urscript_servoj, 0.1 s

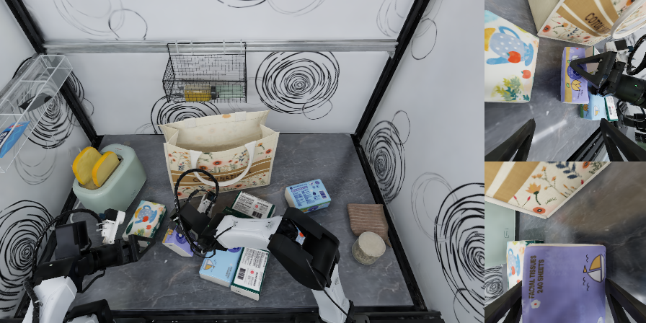R joints 59 114 73 -10 15 76, 289 105 69, 53 39 -75, -20 -81 -56, 93. L joints 12 42 22 -37 48 -6, 201 222 124, 53 -64 -56, -18 -72 67, 86. Camera -127 -51 879, 64 -1 -77, -1 -100 1
servoj([1.0353, 1.9937, 1.2741, -0.1808, 0.2692, 1.3305]) # right
rq_move(2) # right
servoj([0.2087, 0.7339, 0.3906, -0.6478, 0.8326, -0.0965]) # left
rq_move(22) # left

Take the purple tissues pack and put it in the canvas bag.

servoj([1.0356, 2.0029, 1.2662, -0.2321, 0.2685, 1.3229]) # right
rq_move(25) # left
